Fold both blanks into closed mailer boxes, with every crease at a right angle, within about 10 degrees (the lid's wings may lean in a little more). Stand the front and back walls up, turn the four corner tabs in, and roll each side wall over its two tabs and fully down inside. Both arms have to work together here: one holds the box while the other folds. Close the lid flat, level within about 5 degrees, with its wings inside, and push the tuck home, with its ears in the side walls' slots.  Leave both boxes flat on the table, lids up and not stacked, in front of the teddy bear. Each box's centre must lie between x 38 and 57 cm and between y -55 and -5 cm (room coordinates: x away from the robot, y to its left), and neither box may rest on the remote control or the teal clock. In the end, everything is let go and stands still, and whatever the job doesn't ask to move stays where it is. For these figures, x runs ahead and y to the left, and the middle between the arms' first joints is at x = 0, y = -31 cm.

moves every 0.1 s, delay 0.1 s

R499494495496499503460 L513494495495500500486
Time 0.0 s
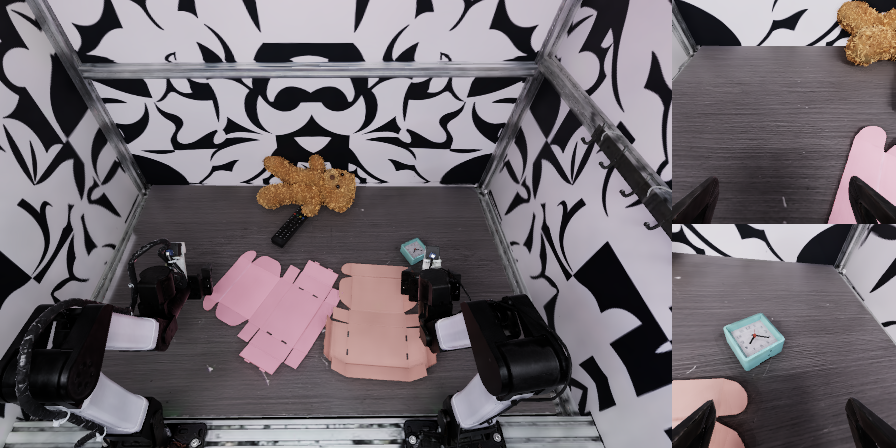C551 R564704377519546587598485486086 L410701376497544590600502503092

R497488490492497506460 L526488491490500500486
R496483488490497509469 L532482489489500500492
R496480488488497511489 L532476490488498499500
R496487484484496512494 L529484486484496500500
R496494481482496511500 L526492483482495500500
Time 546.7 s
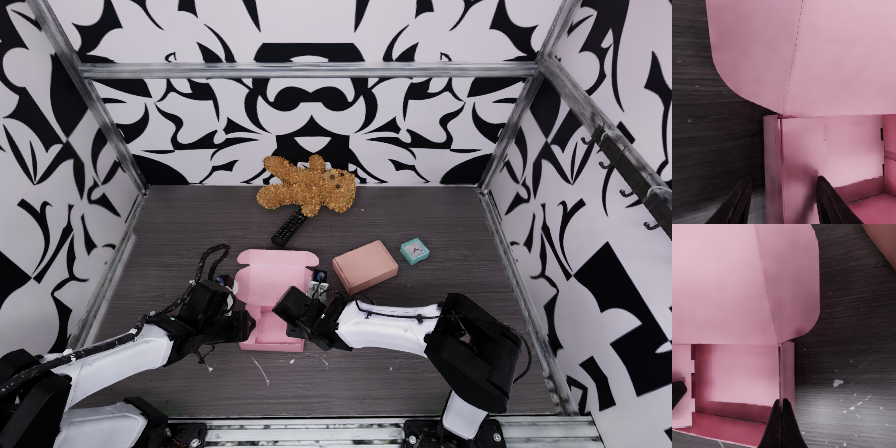C551 R484704342476585547596528498001 L448713342530584545595470493048

R502503500 L496508509505495504500
R502503500 L496506508505496504500
R502503500 L496507507504496504500
R502503500 L496509506504496505500
R502503500 L496507505503496504500
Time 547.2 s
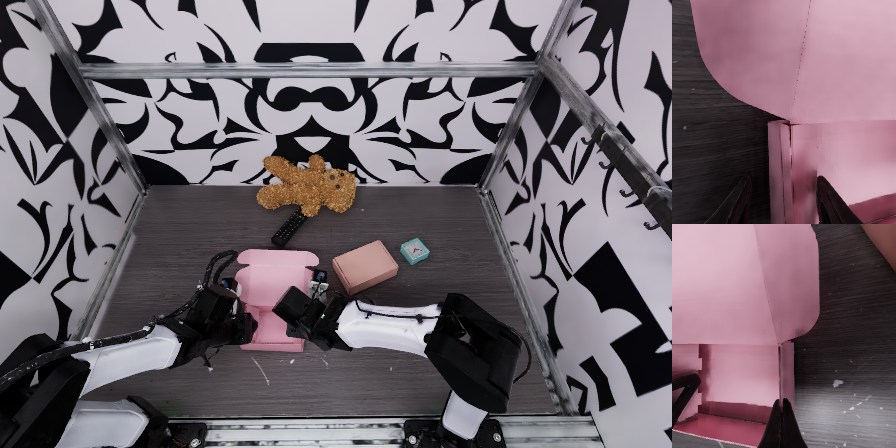C551 R484704342476585547596528498001 L449717343526584547596474493048

R502503499 L495503505503496503500
R502502499 L494501504502496506476
R502503500 L494500503502496509476
R502503499 L494499504502496512487
R502503499 L494497506502495514500
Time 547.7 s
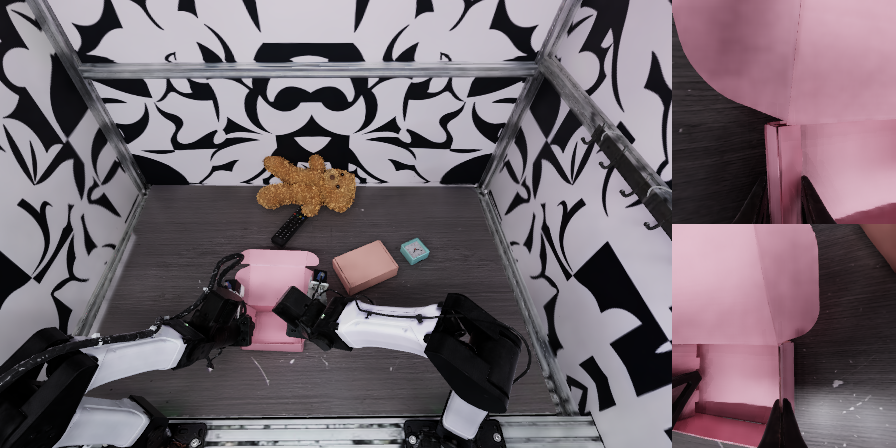C551 R485704342476585547596528498001 L449718342522585548598480491025

R502503499 L494494508502495515500
R502503499 L493494507502495515500
R502503499 L492493507503495515500
R502503499 L492493507503495515500
R502503499 L492494506503495512500
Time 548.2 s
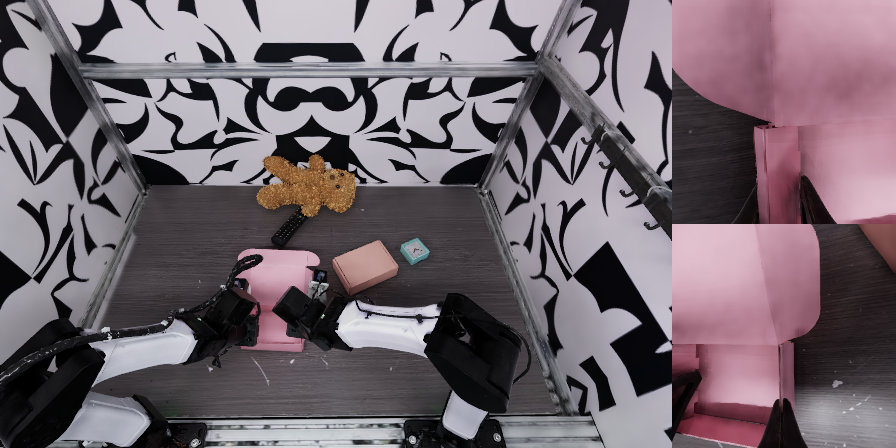C551 R485704342477585547596528498001 L449716343509587549599495490025

R501502499 L492495506503495508500
R501502499 L492496505503495505500
R501502499 L493497505502495504500
R501502499 L494497505502495504500
R501502499 L494497504502496504500
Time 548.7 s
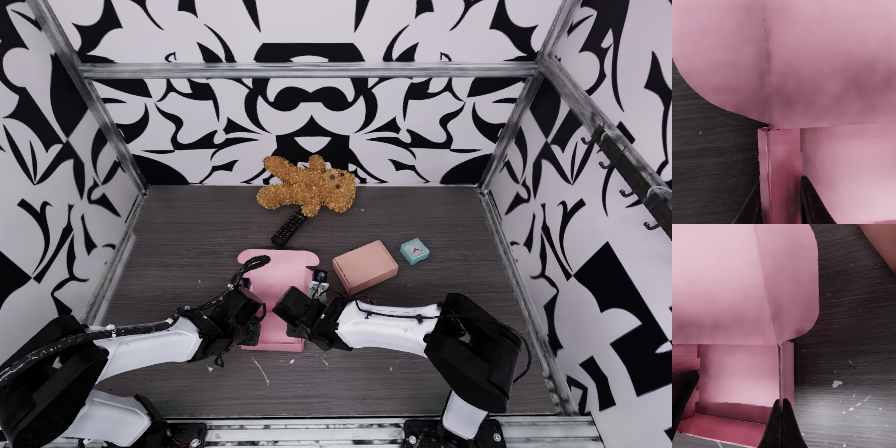C551 R485704342477585547596528498001 L449716344505587550600500491025

R501502499 L495496505502496504500
R501502499 L495496505502496503500
R501502499 L495496505502496503500
R501503499 L495496505502496503500
R501502499 L495497505502496503500
R501502499 L495497505502496503500
R501502499 L495496505502496503500
R501502499 L495496505502496503500
R501502499 L495496505502496503500
R501502499 L495496505502496503500
R501502499 L495496505502496503500
R501502499 L496497504501497503500
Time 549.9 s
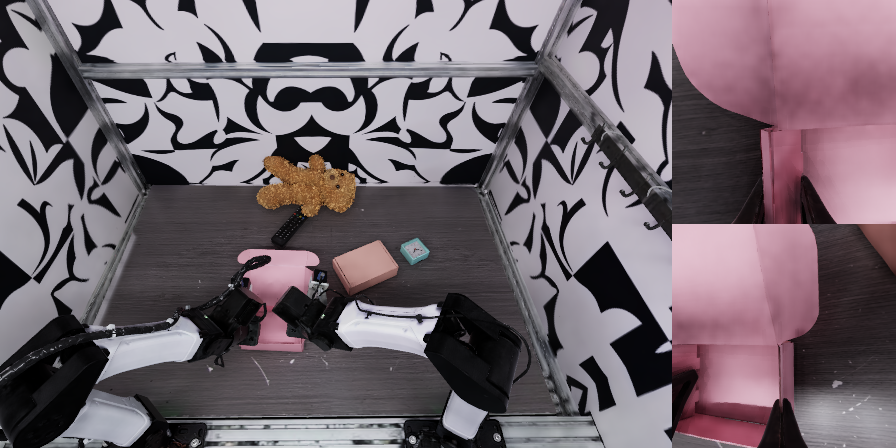C551 R485704342477585547596528498001 L448716344503586551600501493025

R501502499 L497499502501498502500
R501502499 L498500500
R501502499
R501503499
R501502499
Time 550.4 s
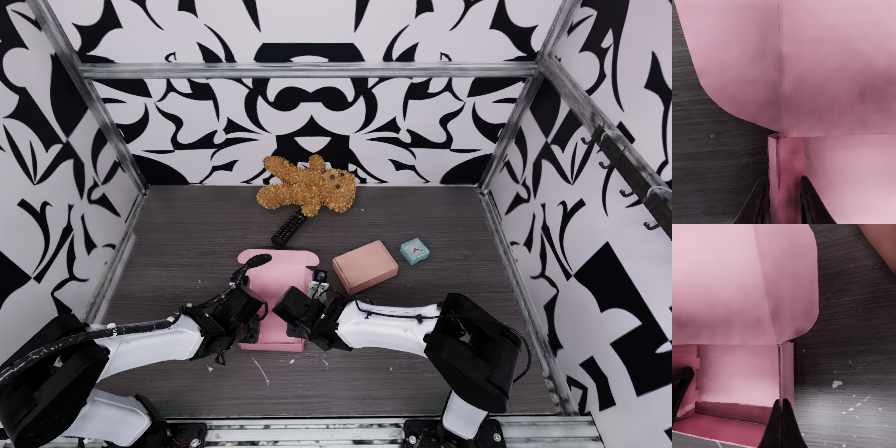C551 R485704342477585547596528498001 L448715345501586552600503494025

R501502499
R501502499
R501502499
R501502499
R501503499 L498501499499500500476
R501502499 L498501499499500500476
R501503499 L498501499499500500491
R501502499
R501503499
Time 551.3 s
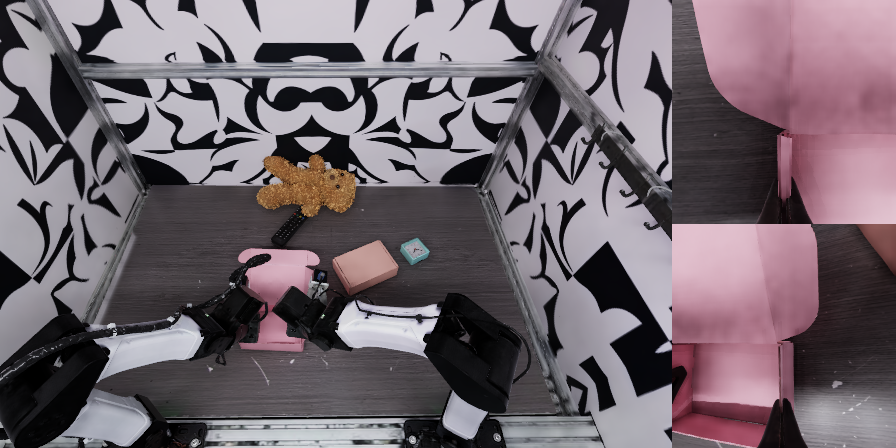C551 R485704342477585547596528497001 L447715345500585552600502497005

R501502499
R501502499 L501501498
R501502499 L501501498
R501502499 L501502498
R501502498 L501503498
R501503499498499499522 L501503498
R501502499498500500522 L501503498
R500501499498499500515 L501503498
R494491502500499504500 L500503498
R491487504501499506500 L500503498
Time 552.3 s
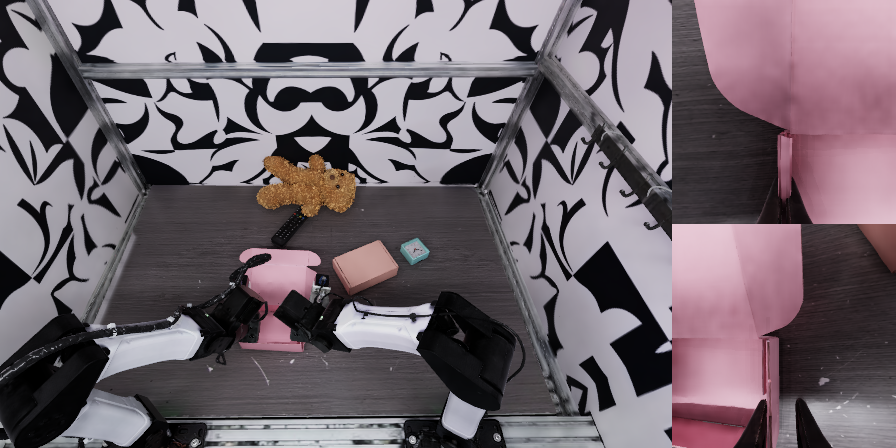C551 R488708341482587545598522497022 L448715345501585552600502495005

R490487504501499506500 L499503498
R490487504501499506500 L499503498
R490486503501499506500 L498503498
R493475497501499506500 L498503498
R496464491502499506500 L498503498
R498453486502499507500 L498503498
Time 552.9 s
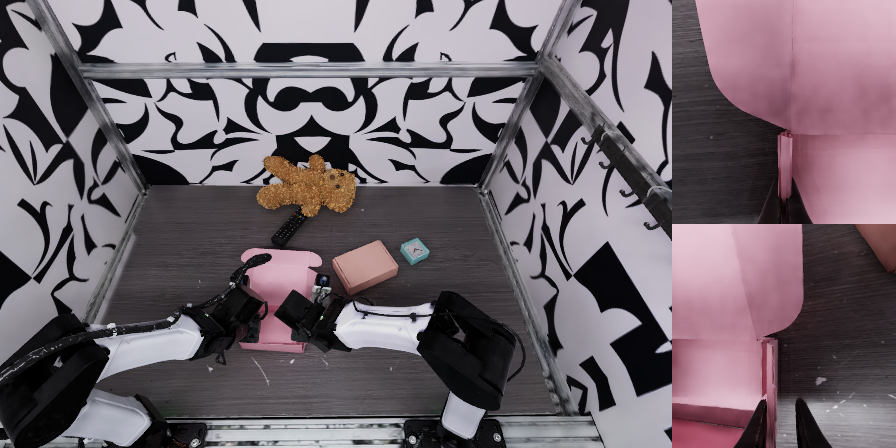C551 R489708340484588544598520496022 L448715345501585552600502494005

R497444484502500508500 L498503498
R493453488502500508500 L498503498
R490465494502500508500 L498503498
R493476504502501512478 L498503498
R497480511502501517478 L498503498
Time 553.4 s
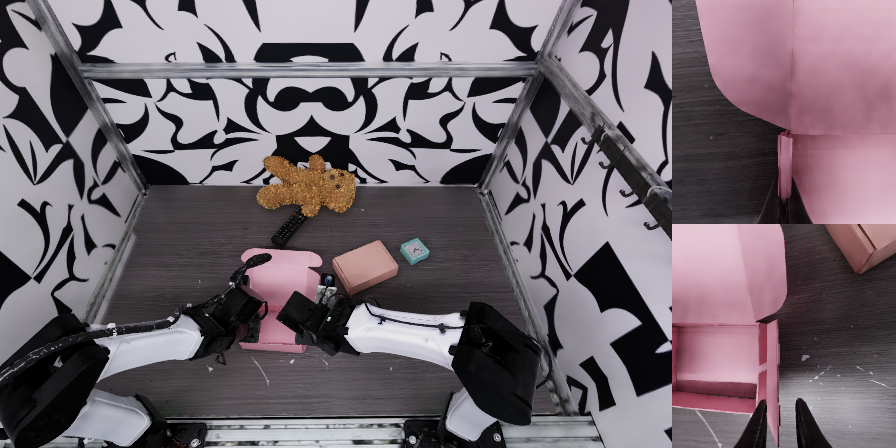C551 R492700336484588545598519497008 L448715345501585552600502494005

R499481515502501521493 L498503498
R497481519503500524500 L498503498
R486484515503498522500 L498503498
R478486509504496519500 L498502498
R474487506504495516500 L498502498
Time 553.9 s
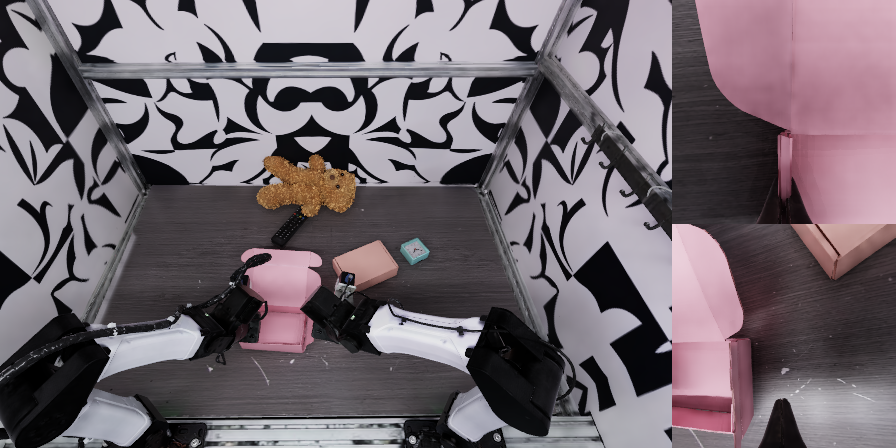C551 R499704340478587545595528491000 L448715345501586552600502494005

R475484505504495514500 L498502498
R477485505503496512500 L498502498
R478487505503496511500 L498502498
R480491504502497511500 L498502498
R481492503502497510500 L499502498
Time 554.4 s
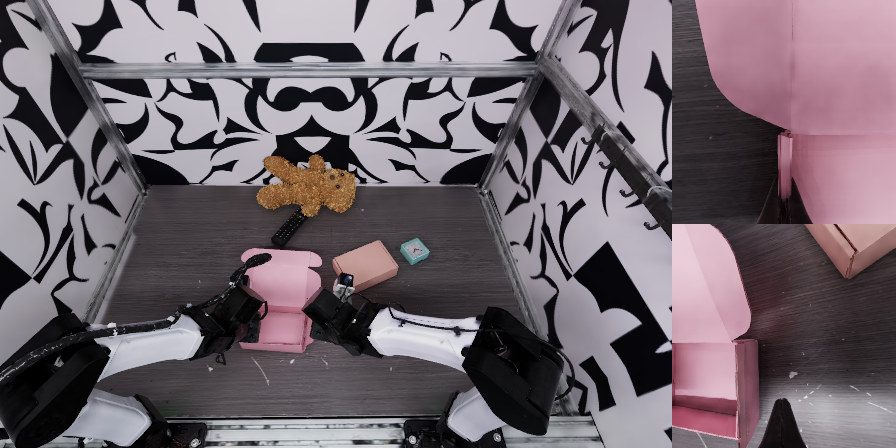C551 R497705340475585546595532493000 L448715345501586552600502494005

R480492504502497510500 L499502498
R479489504502497511500 L499502498
R480486504502497511500 L498502498
R480484504502497511500 L499502498
R480482504502497511500 L499502498
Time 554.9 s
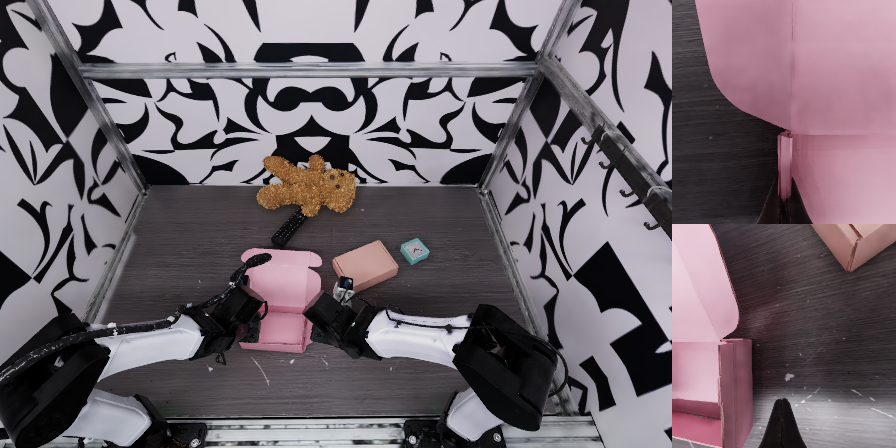C551 R497708340475585546595532493000 L448715345501586552600502494005

R481483504502497510500 L499502498
R482483504502497510500 L498502498
R482483504502497510500 L498502498
R482483503502497510500 L498502498
R482483503502497510500 L498502498
R482483503502497510500 L499502498
R482483504502497510500 L499502498
R481483504502497510500 L498502498
R482483504502497510500 L498502498
R482483504502497510500 L499502498
R482483503502497510500 L499502498
R482483503502497509500 L499502498
R482483503502497509500 L499502498
R482482504502497510500 L499502498
R482482504502497509500 L499502498
R482482504502497509500 L498502498
R482482504502497510500 L498502498
R482482504502497509500 L499502498
R482482504502497509500 L499502498
R482482504502497510500 L498502498
R482482504502497510500 L498502498
R482482504502497510500 L499502498
R480482503502497509500 L499502498
R479482504502498509500 L499502498
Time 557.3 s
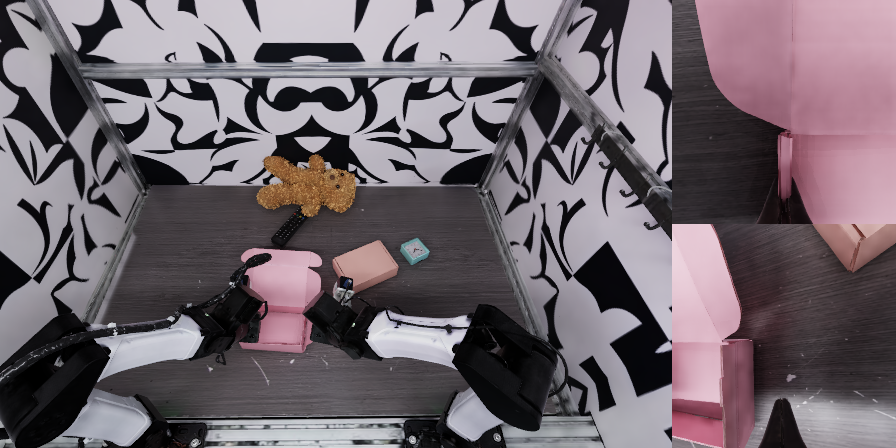C551 R497708340474585546594533493000 L448715345501586552600502494005

R480482504502499509500 L498502498
R480482505502500509500 L498502498
R480482505502500509500 L499502498
R480482505502500508500 L499502498
R480481505502499508500 L498502498
R481481505502499508500 L498502498
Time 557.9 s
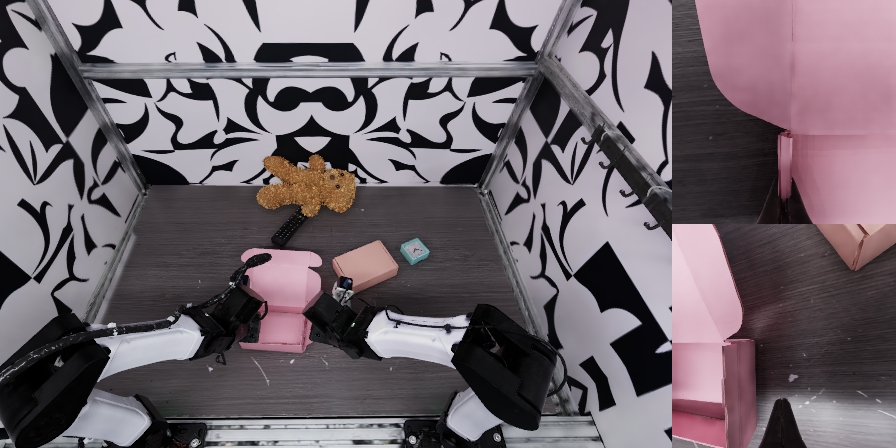C551 R496708341474585546594533493000 L448715345501586552600502494005

R482482504502499508500 L499502498
R483483504502499508500 L499502498
R483483504502499508500 L499502498
R483483504502499508500 L499502498
R483483504502499508500 L498502498
R483483504502499508500 L498502498
R484484503502499507500 L499502498
R487487502502499506500 L499502498
R492491501501499504500 L499502498
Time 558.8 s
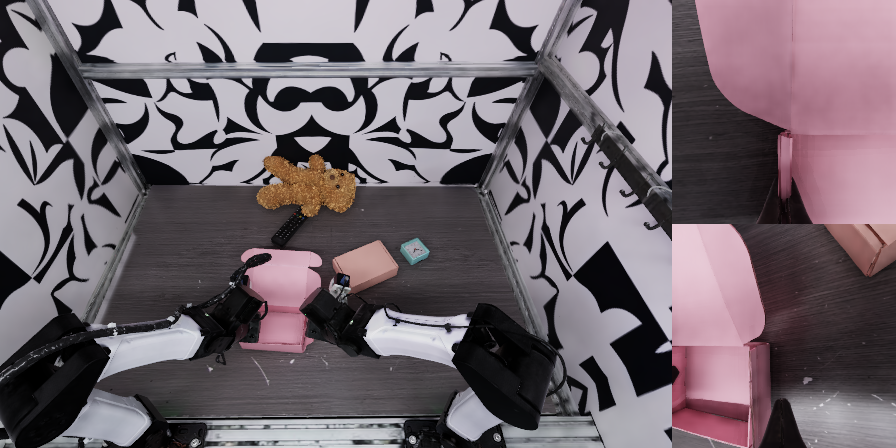C551 R493705342470583547592538494000 L448715345501586552600502494005

R496494500 L498502498
R496494500 L498502498
R497494500 L499502498
R497494501 L499502498
R497494501 L499502498
R497494501 L499502498
R497494501 L498502498
R497494501 L498502498
R497494501 L499502498
R497494501 L499502498
R498495501 L499502498
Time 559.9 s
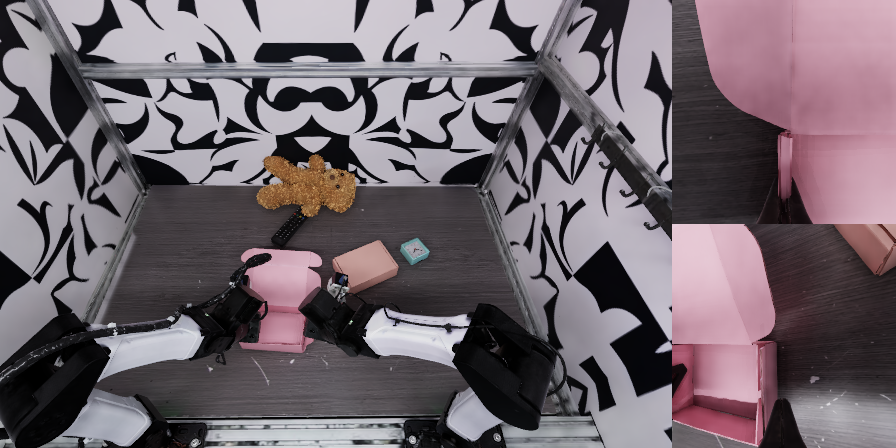C551 R492704341468582547592539494000 L448715345501586552600502494005

R499497500 L498502498
L498502498
L499502498
R493499501 L499502498
R486499502501501500500 L499502498
R480499502 L498502498
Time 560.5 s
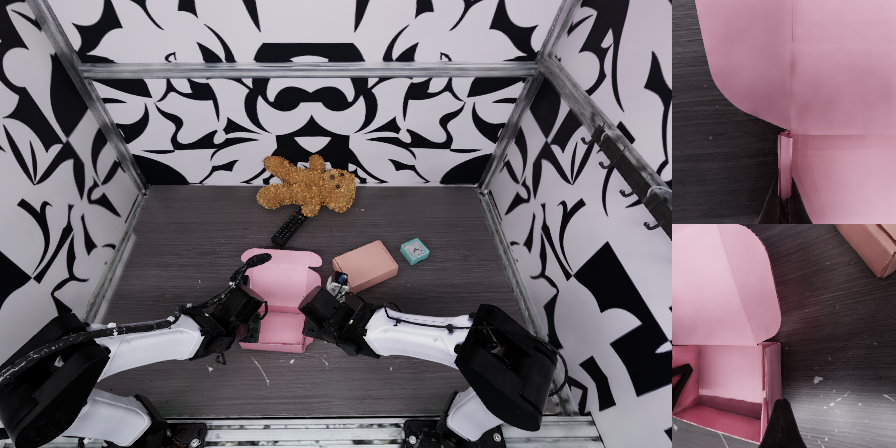C551 R490702342466581548591541495000 L448715345501586552600502494005

R480505502 L498502498
R484510503500502497500 L499502498
R485510504501503496500 L499502498
R494513503501503495540 L499502498
R502517502502503494540 L498502498
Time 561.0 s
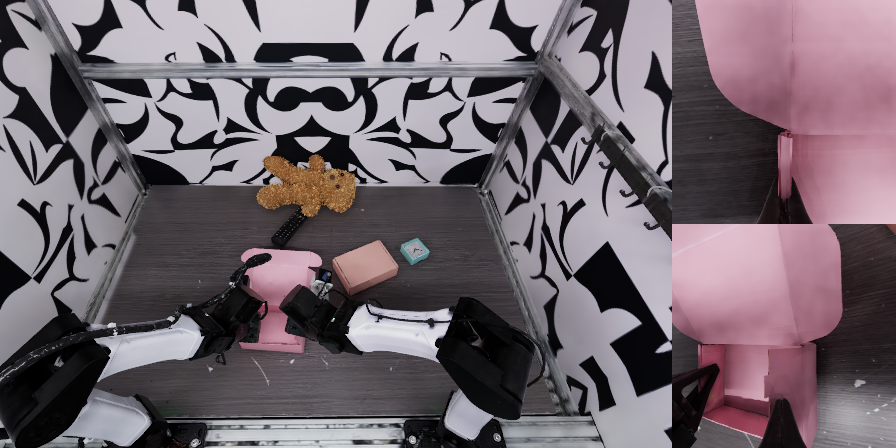C551 R480702342464580548590543495014 L448715345501586552600502494005

R510521501502503493527 L498502498
R513523501502503493500 L499502498
R513523499501502493500 L499502498
R513521498500502493500 L499502498
R511524499500502492507 L499502498
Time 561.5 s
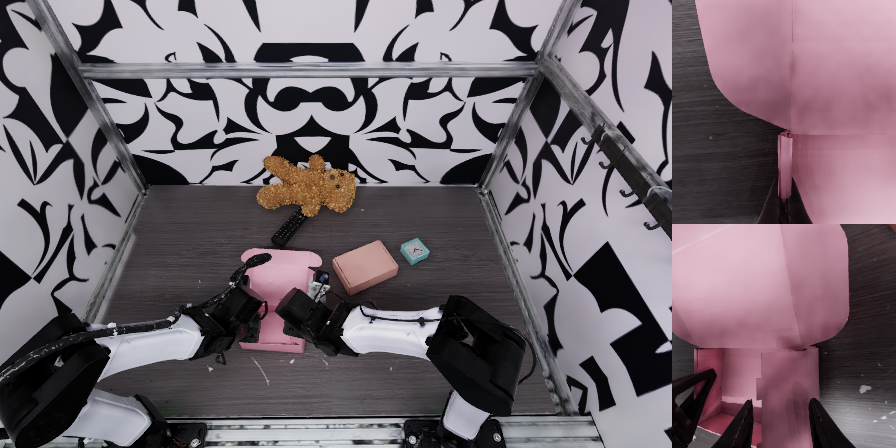C551 R481704343467580550591541495041 L448715345501586552600502494005

R510529500500502490507 L499502498
R510534500500502488500 L498502498
R509535500501502488500 L498502498
R508529501502502489500 L499502498
R508526502502502489500 L499502498
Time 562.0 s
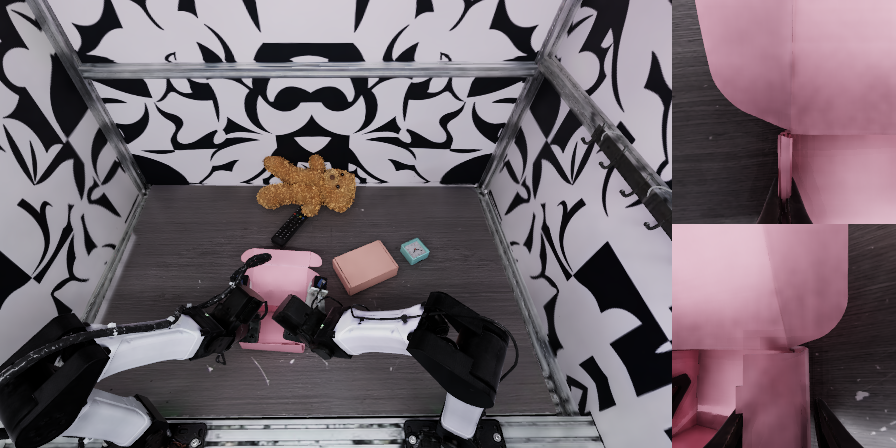C551 R481712343474582551594534494048 L448715345501586552600502494005

R508524503502502490500 L499502498
R507523504502502490500 L498502498
R508519503502502492500 L499502498
R508515502502501493500 L499502498
R508509502502501494482 L499502498
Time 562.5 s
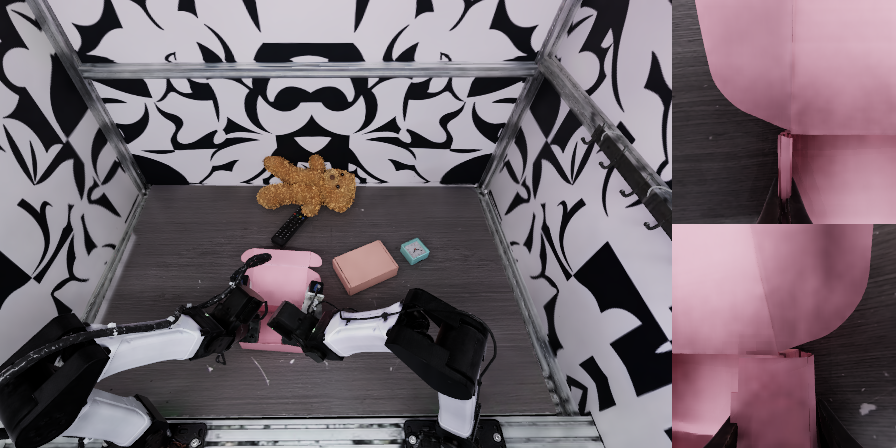C551 R481716343477583552595530494044 L448715345501586552600502494005

R508507502501501494482 L498502498
R509506502501501494490 L499502498
R508504502501501494491 L499502498
R507502503501501495492 L499502498
R507501503501501495493 L498502498
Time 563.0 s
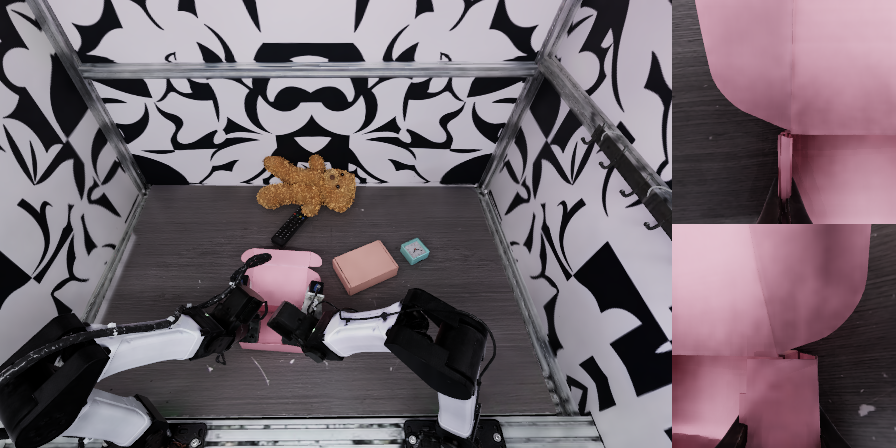C551 R481716343478583552595529494037 L448715345501586552600502494005

R507501504501501495490 L498502498500499501527
R507501504501501495490 L498502498500499501527
R507502503501501495504 L499500499500499500519
R509504502501501495500 L505491508504499497500
R509505502501501495500 L506491508504499497500
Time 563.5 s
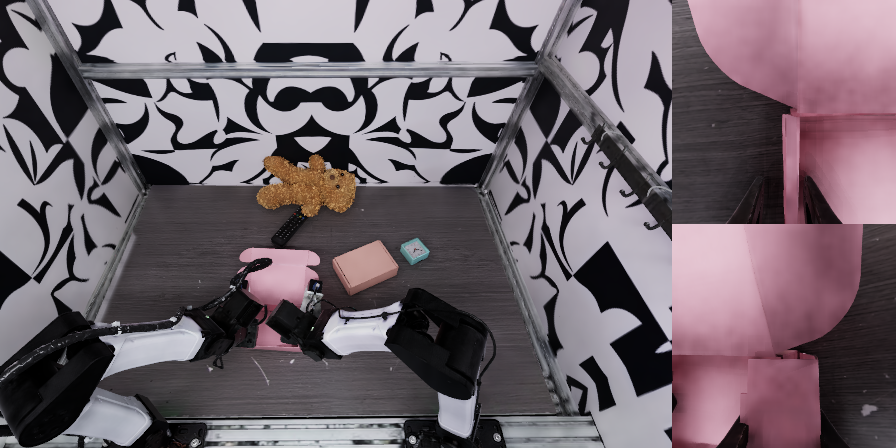C551 R481715344478583552595529494037 L446718343499588548600505494030

R509505502501501495500 L507491508504499497500
R509504502501501495500 L507491508504499497500
R509505502501501495500 L506491508504499497500
R509505502501501495500 L505477503504498497500
R509505502501501495500 L505463498504498497500
R509505502501501495500 L505454495504498496500
R509505502501501495500 L505442500507498495500
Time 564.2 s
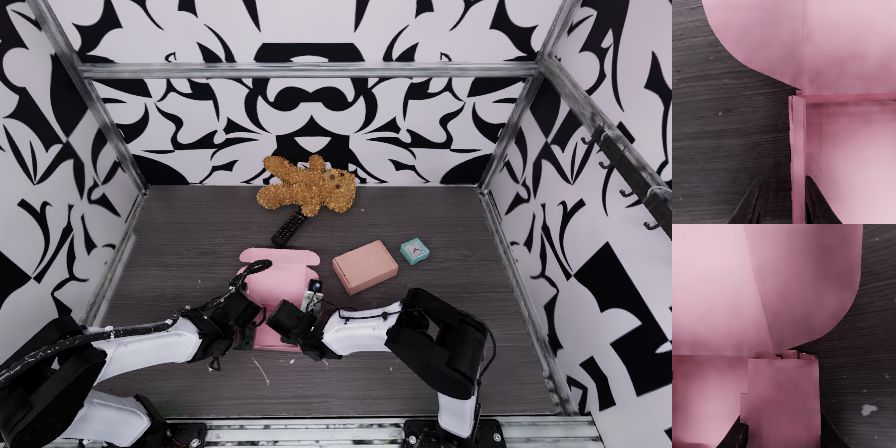C551 R481715344478583552595529494037 L444715339497589545599508491030

R509504502501501495500 L501438503508496494500
R508504501501501495500 L498442503507496495500
R506504500500500496500 L499456504506496495500
R504504500 L502470507506496496500
R504504500499500490490 L496473512505496487510
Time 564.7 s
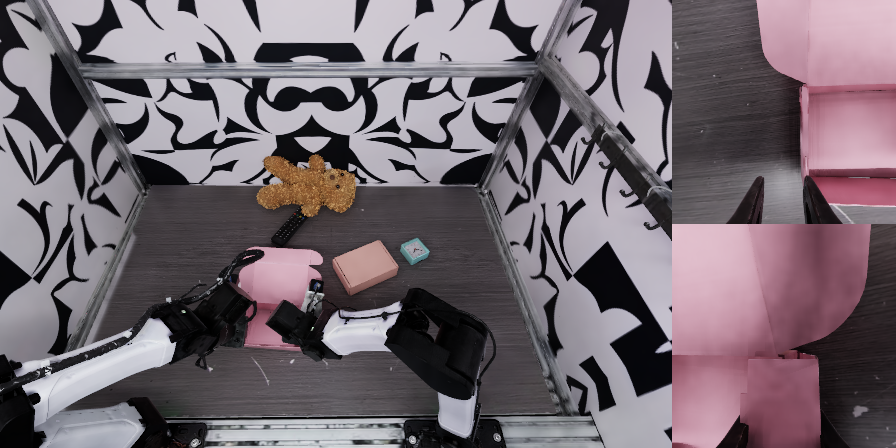C551 R482715344480583553596527493037 L443702336498589546599507491030

R504504500499500483490 L491467518505496478510
R505505501498500478490 L488462521505496471506
R509509497498500477490 L493465516504500472500
R514511494497500477490 L501473511503505475500
R516511493497500481490 L509479508504507481500
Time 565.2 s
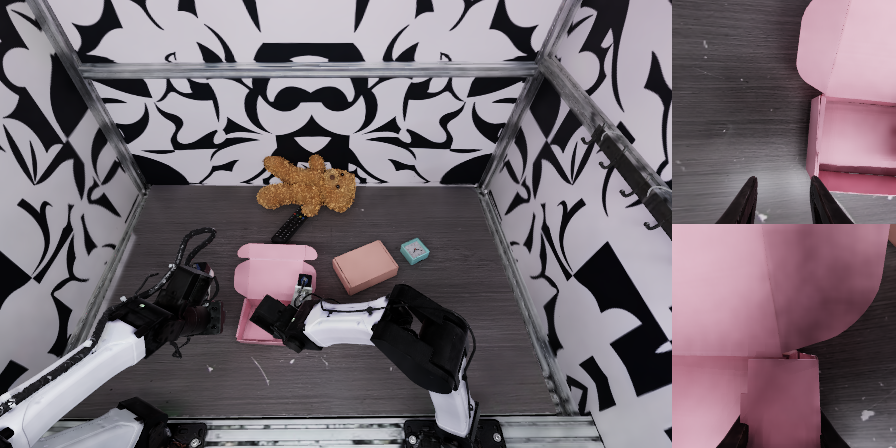C551 R479714346494585553599511493037 L433696340513589544599485501040

R516510493497500486490 L510477509506506483500
R515509494498500491490 L509475510507505485500
R512509495498500493490 L505474512507503485500
R509508495499500494490 L504473514508502486500
R509508495499500495490 L505472515509502486500
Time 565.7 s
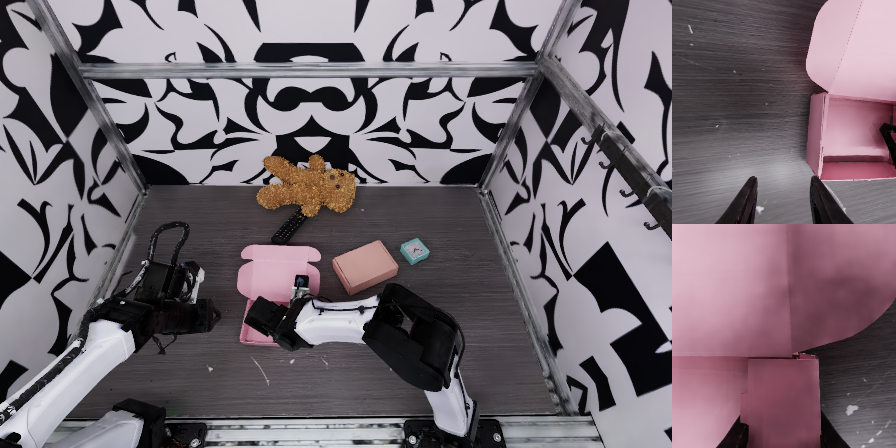C551 R481715346500585552600504493037 L432696339525588540596472500040

R508508496499500495490 L505470516509502487500
R508508496499500495490 L504469516510502488500
R508508496499500495490 L506470516510502490500
R508508496499500495490 L508470517511503492500
R508508496499500495490 L509471518512502494500
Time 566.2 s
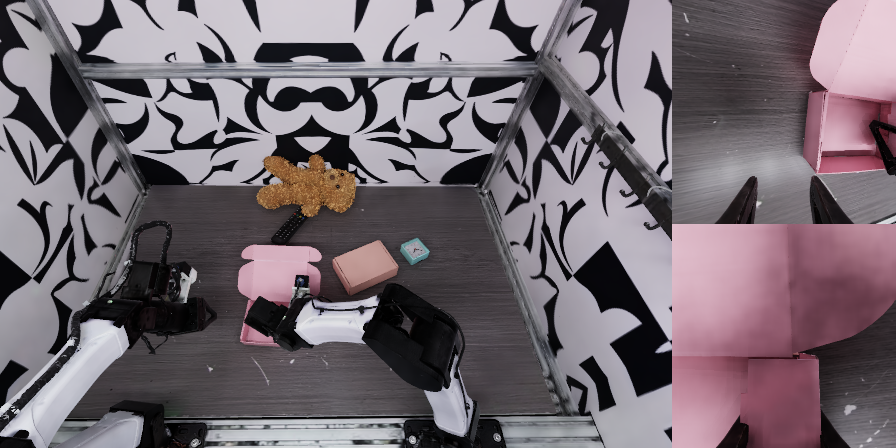C551 R482715346501585552600503493037 L431695338533587537593464501040

R507508496499500495490 L507471519512501495500
R507507496499500496490 L506471520512500495500
R505506496499500497490 L506472520512500495500
R504504497 L506472520512500495500
R504504497 L506472520512500496500
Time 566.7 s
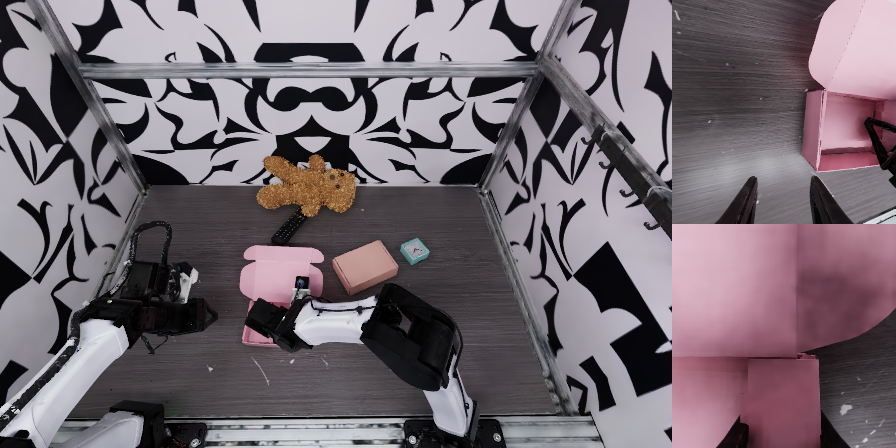C551 R482716345503585552600501493037 L431695338534586537593463500040

R504504497 L505472520512500496500
R504504497 L505472520512500496500
R503504498 L505472520512500496500
R503504498 L505472520512500496500
R503503498 L505472520512500496500
R502502499 L505475518511500496500
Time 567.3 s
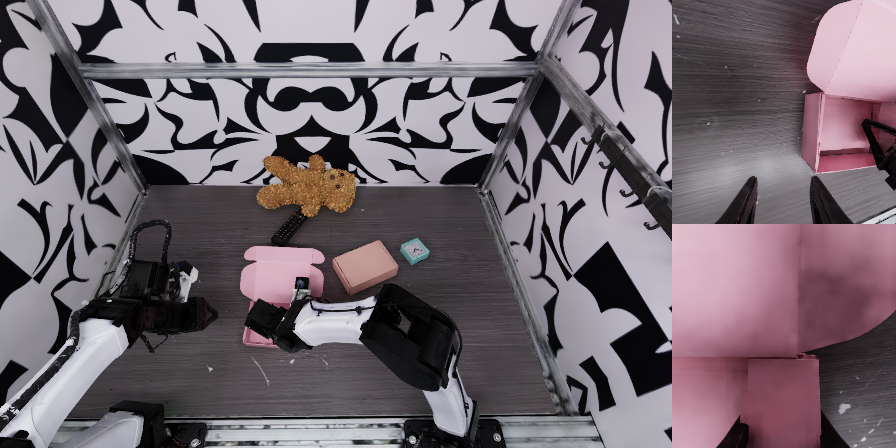C551 R483716345504586552600500493037 L431693339535585539593463499040

R502502499 L504478516510500496500
R502502499 L504479515510499497500
R502502499 L504479515510500497500
R502502499 L504479515510500497500
R502502499 L504479515510499497500
R502502499 L504479515510500497500
R502502499 L504479515510500497500
R501502499 L504479515510500497500
L504479515510500497500
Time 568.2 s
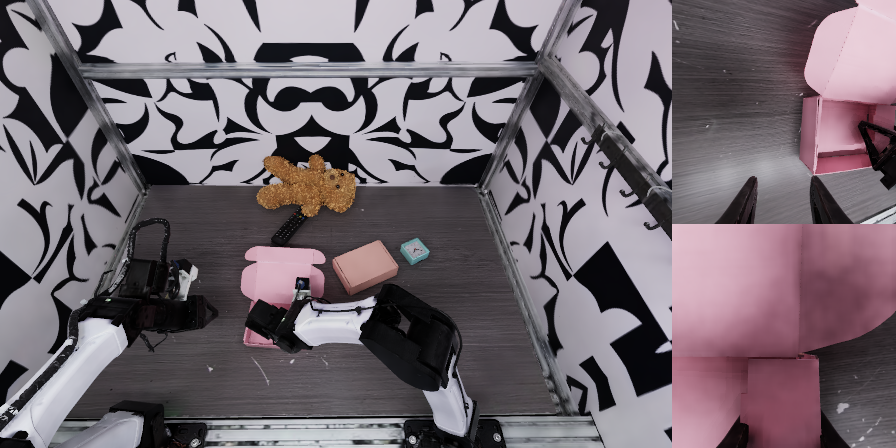C551 R483716345504586551600499493037 L431693339535585539592462499040

L504479515510500497500
L503481514509499497500
L502486510506499498500
L501493506503499499500
L501497503
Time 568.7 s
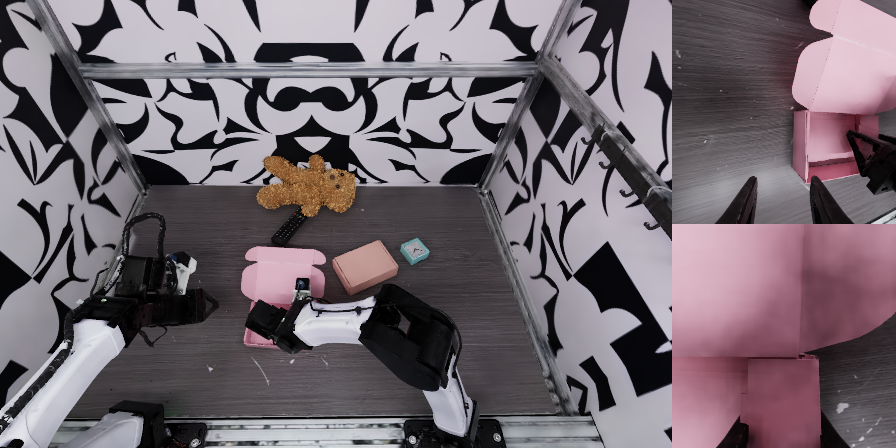C551 R483717345504586551600499493037 L432689342537581545592461495040

L500498502
L500498502
L508502489500499498461
L515505476500500496461
L517509470499500496483
L517517464496499496500
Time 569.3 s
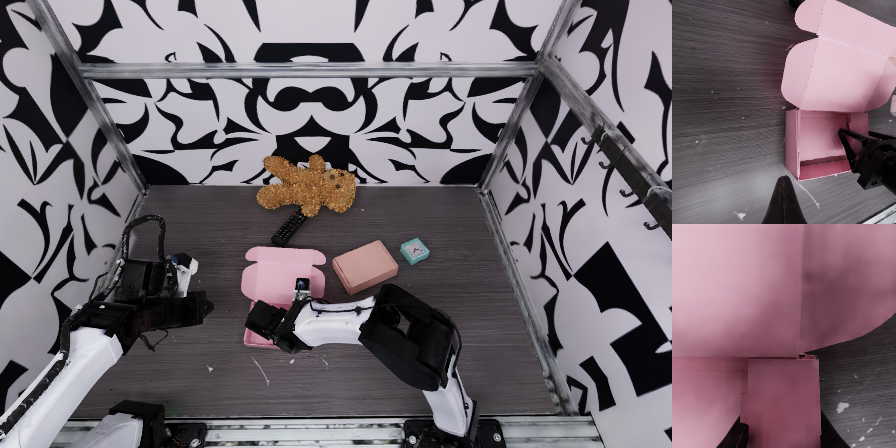C551 R483717345504586551600499493037 L437687337542577548590457490000

L516521463493497497500
L513523465492496498500
L513529470493495499500
L513537475493494499500
L511537481493494499500
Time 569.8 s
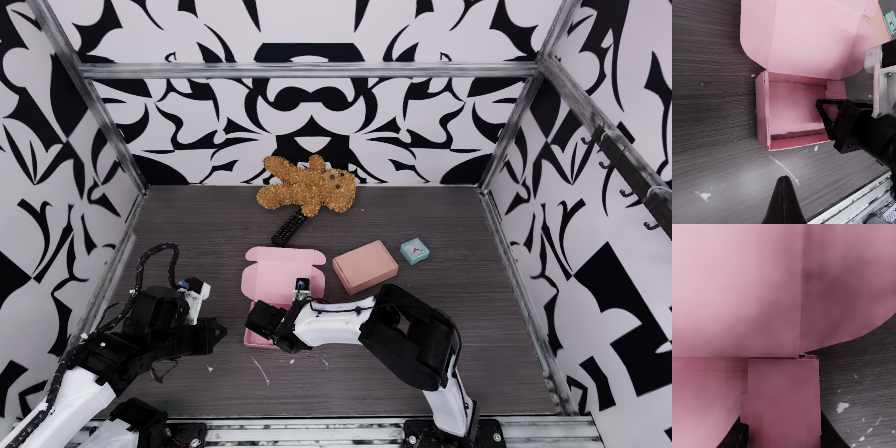C551 R483717345504586551600499493037 L446694324548577542587452487000

L512536489495493498500
L515534494498493497500
L516533495499494497500
L512529503500494498500
L508523514501493499500
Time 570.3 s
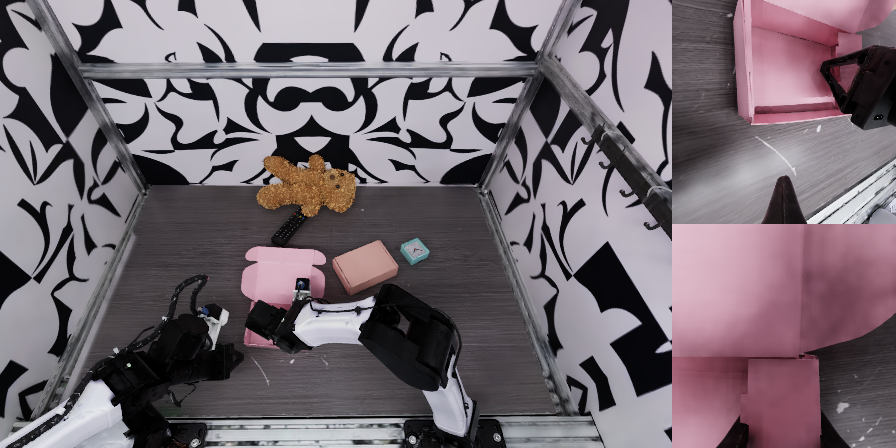C551 R483717345504586551600499493037 L453705318551577537585449489000

L507522519502493499500
L506521518502495499500
L504515514503495499500
L501508510503496499500
L500502507504496499500
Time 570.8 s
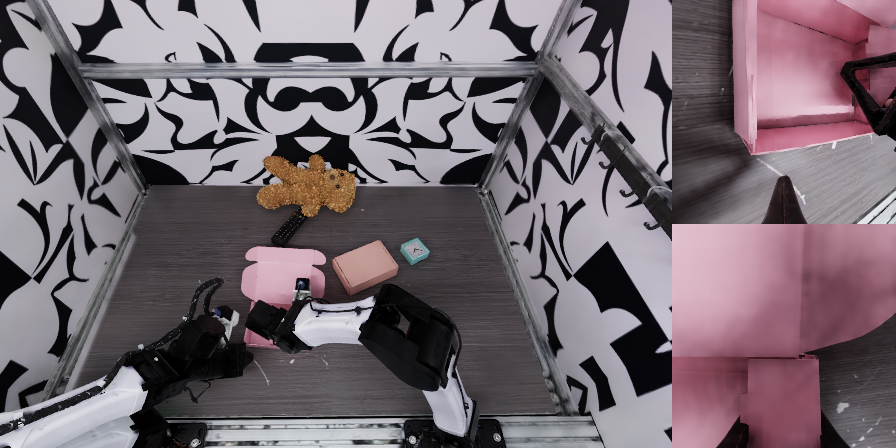C551 R483717345504586551600499493037 L456711323550578538586449492000

L497505507502496500500
L495507507500496501500
L495509508499497502500
L495507509500497502500
L498504510
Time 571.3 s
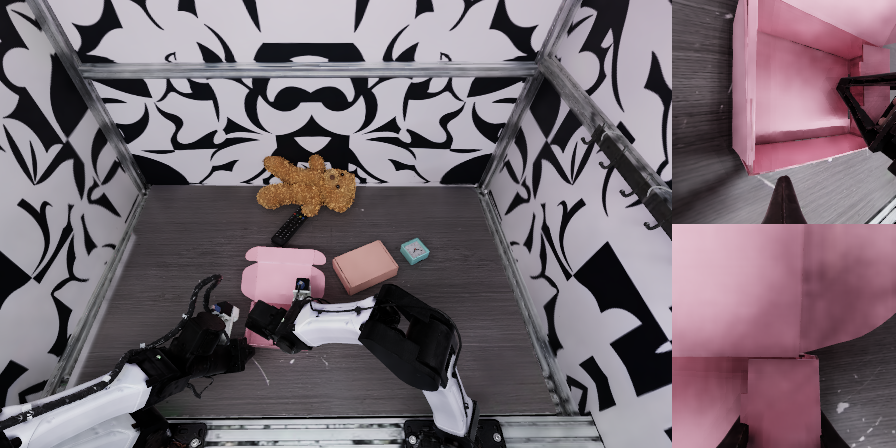C551 R483717345504586551600499493037 L455712325549578540586449494000

L500501511
L501499510
L502498510
L502497511
L502498509
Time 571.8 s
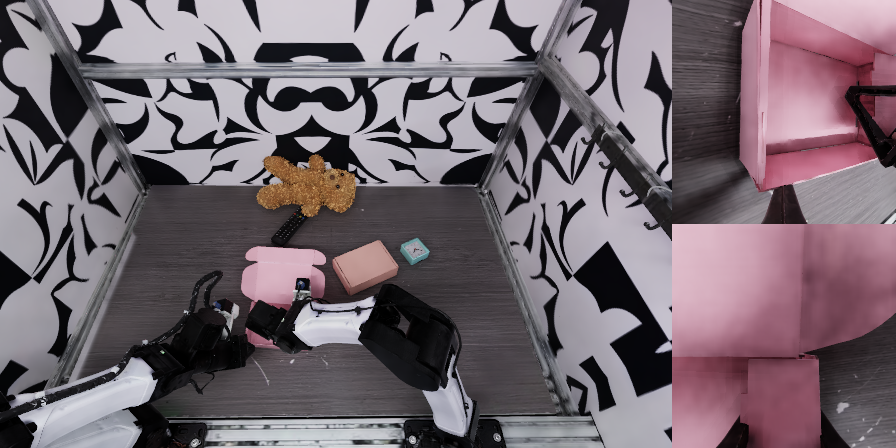C551 R483717345504586551600499493037 L455713328548578540586450495000

L501498508
L501498505
L501499505
L501499504
L501499504
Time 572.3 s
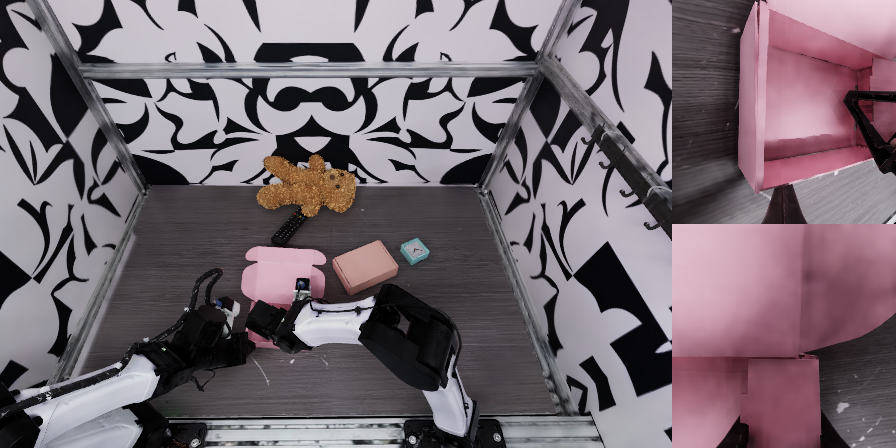C551 R483717345504586551600499493037 L455713329548578540586449494000

L500498504
L500499504
L500499504
L500499504
L500499504
L500499504
L500499504
L500499503
L500499503
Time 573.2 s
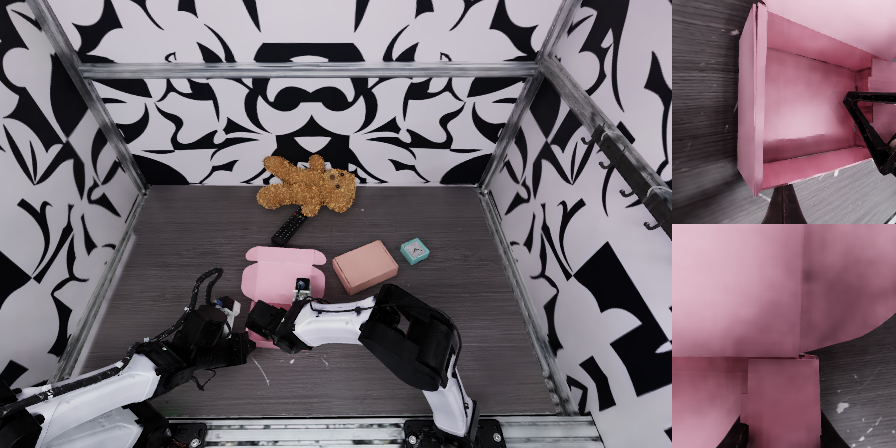C551 R483717345504586551600499493037 L455713329548578541586449494000

L500498503
L500498503
L500498502
L500498502
L500498503
L500498503
L500498502
L500498502
L500499502
L500498503
L500498503
L500499502
L500498502
L500499502
L500499503
R500500500500500500520 L500498503
R500500500500500500520 L500498503
R500500500500500500514 L500499502
hold
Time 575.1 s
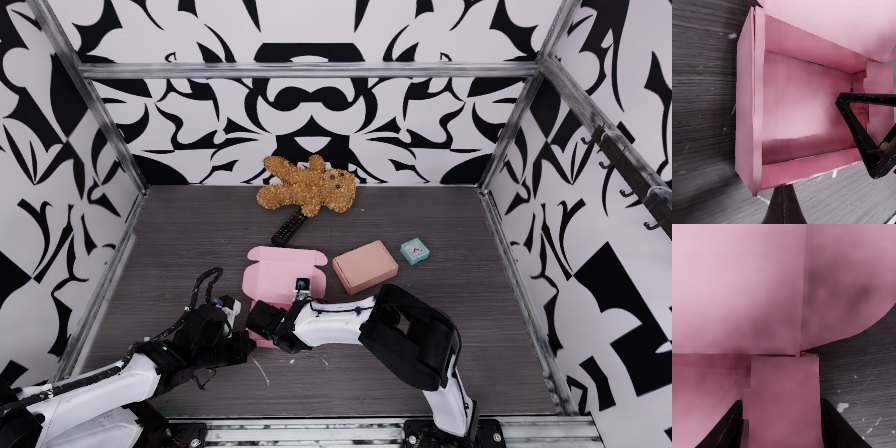C551 R483717345504586551600499493055 L456712330549577541586449493000

hold
L498501500
L498501500
L498501500
R500488499498501500500 L498501500
R499476497496503500500 L498501500
R499467498496503501500 L498501500
R498461499497502502500
R501470498498502503500
